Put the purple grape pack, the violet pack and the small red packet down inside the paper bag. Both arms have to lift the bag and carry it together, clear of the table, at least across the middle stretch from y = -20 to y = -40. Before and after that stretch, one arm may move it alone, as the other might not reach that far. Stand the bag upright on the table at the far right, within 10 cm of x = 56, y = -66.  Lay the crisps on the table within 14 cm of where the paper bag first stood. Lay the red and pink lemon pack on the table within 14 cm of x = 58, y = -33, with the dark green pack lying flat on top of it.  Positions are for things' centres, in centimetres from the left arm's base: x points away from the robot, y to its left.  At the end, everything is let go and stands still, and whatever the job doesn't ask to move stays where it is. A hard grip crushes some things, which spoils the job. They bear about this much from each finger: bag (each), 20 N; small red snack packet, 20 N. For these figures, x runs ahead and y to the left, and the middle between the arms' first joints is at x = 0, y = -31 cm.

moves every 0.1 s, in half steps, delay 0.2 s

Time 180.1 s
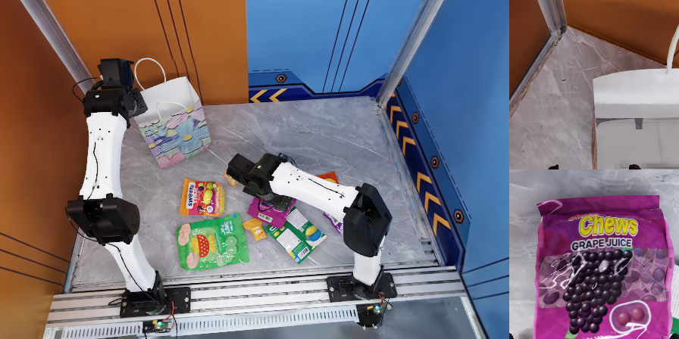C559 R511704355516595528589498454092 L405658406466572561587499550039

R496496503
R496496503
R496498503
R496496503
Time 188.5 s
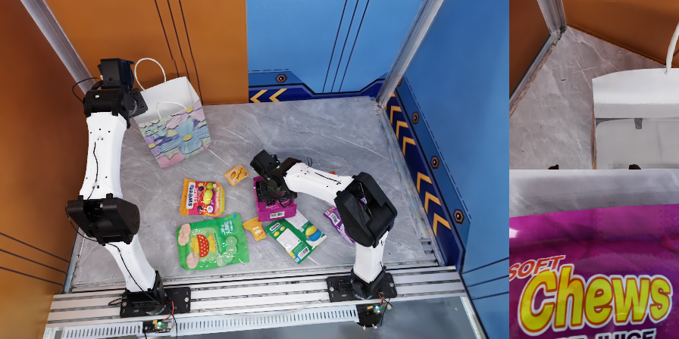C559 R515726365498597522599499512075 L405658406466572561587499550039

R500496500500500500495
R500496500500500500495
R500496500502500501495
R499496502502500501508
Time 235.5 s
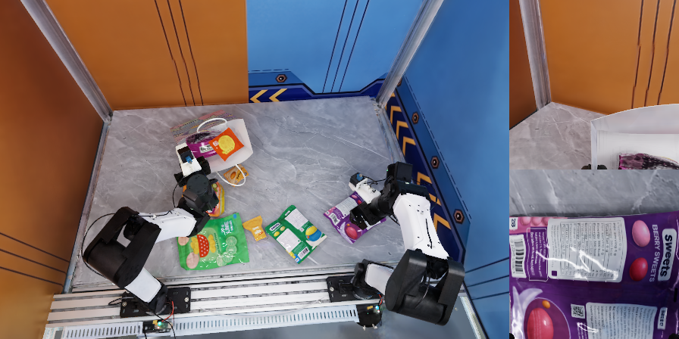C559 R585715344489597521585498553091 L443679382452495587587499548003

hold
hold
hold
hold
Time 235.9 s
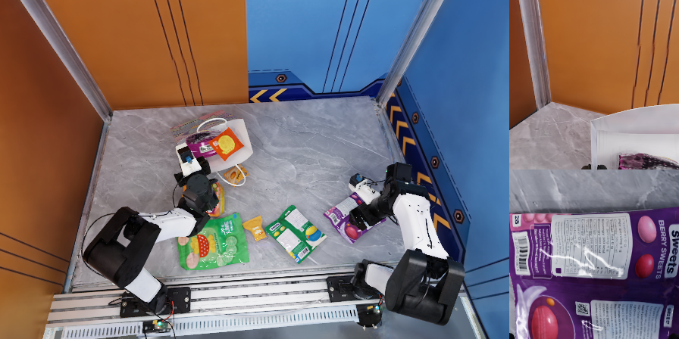C559 R585715344489597520585499553091 L443679382452495587587499548003

hold
R494524506
R487548511502498501500
R486564518
R489564528
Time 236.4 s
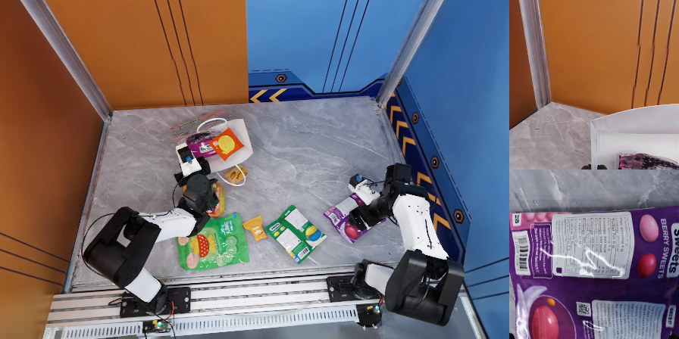C559 R584718342489598519585500553091 L443679382452495587587499548003

R496558537508500498500
R497556539508500498500
R495544527
R494538511
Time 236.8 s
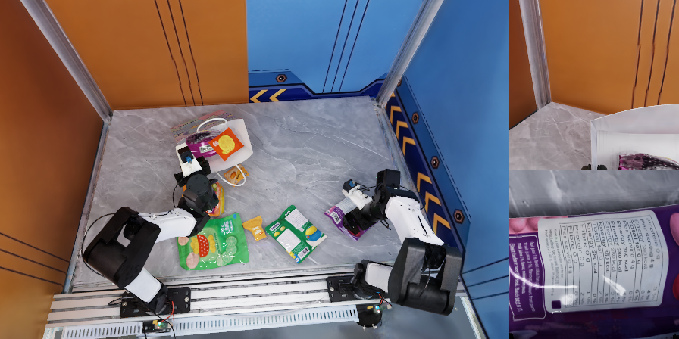C559 R583726346489597521584498553091 L443679382452495587587499548003

R493534496
R492532485492500502500
R492532482489500503495
R493532480489500503495
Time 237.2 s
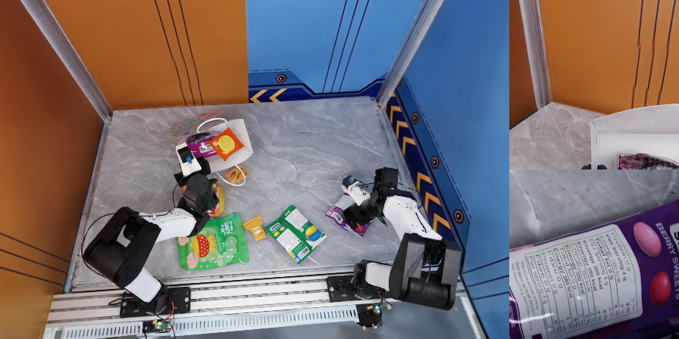C559 R583727350490596526584494553091 L443679382452495587587499548003

R491534479486500504495
R489534474486498506495
R489534474484498505495
R490528472484498505495
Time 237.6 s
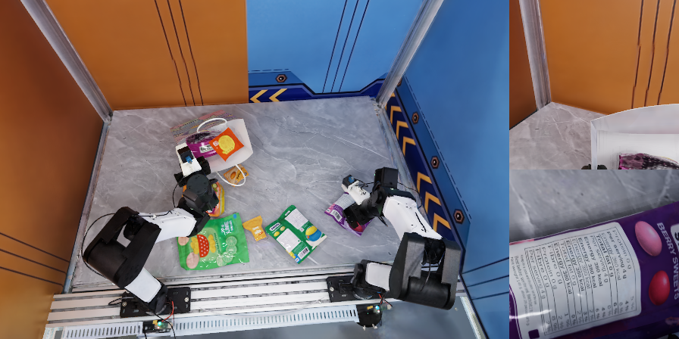C559 R583728350491596527585493553085 L443679382452495587587499548003

R491522475486498504495
R491520475487500502495
R491484475489500503495
R491448475489500503508
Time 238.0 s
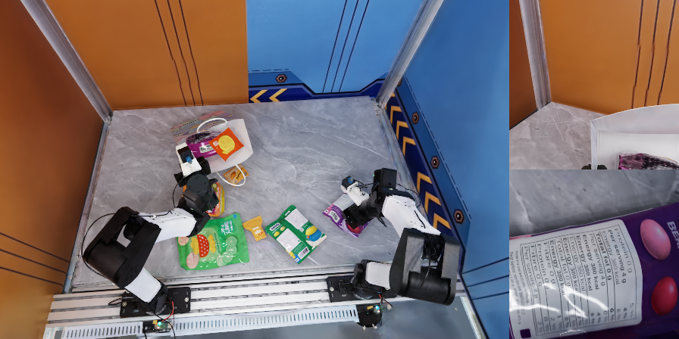C559 R583729350490596526585494553082 L443679382452495587587499548003

R493414476487498502500
R496386495
R499406511
R499444506
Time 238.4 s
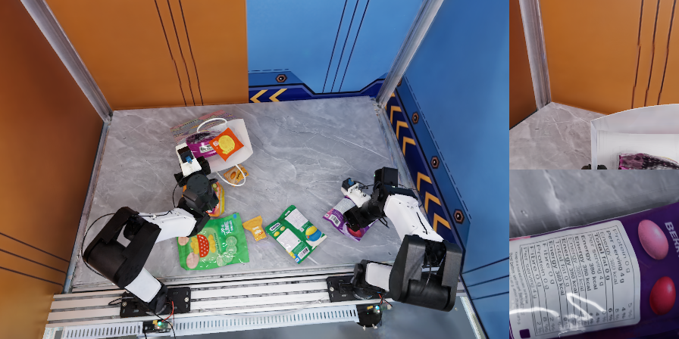C559 R582721346489598519585499553082 L443679382452495587587499548003

R497478496
R499484502
R501482512507500499500
R501482519509500500500
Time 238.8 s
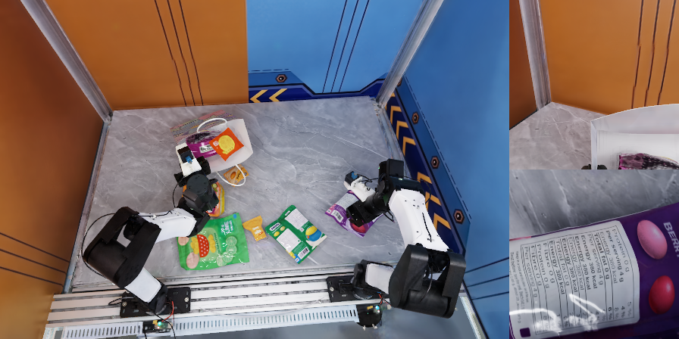C559 R582716345488598516584501554082 L443679382452495587587499548003

R503482520510500498500
R501482519509500500500
R501488514507500499500
R500494509
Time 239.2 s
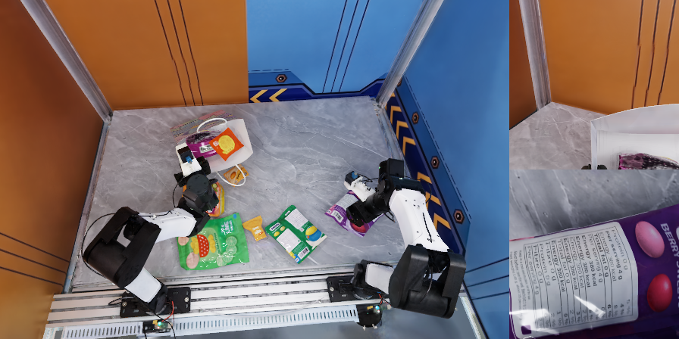C559 R582715346489598518584500554082 L443679382452495587587499548003

R500498504
R500498504
R500498504
R500500504
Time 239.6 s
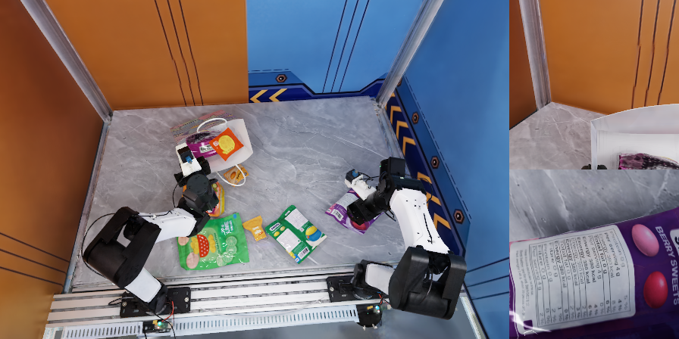C559 R582714346489598519584499554081 L443679382452495587587499548003

hold
hold
hold
hold
